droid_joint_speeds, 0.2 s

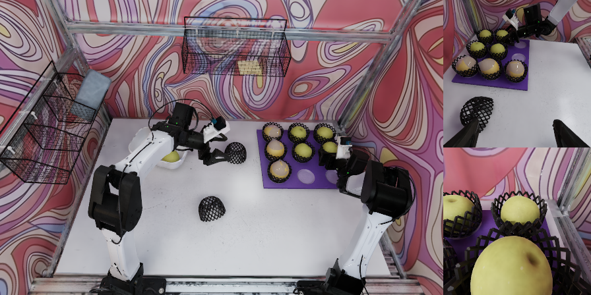R joints -20 126 58 46 -21 -7, 527 -433 54, 94 3 -34, 3 -100 0, 89. L joints -18 109 91 -34 54 45, 400 29 223, 10 -89 -45, -99 -12 3, 79. Camera -121 54 886, 62 -2 -78, 1 -100 3

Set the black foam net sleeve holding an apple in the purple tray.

[-0.01, 0.10, 0.01, 0.10, -0.01, 0.00, 0.18, 0.18, -0.06, -0.04, -0.22, -0.35, -0.10, 0.16]
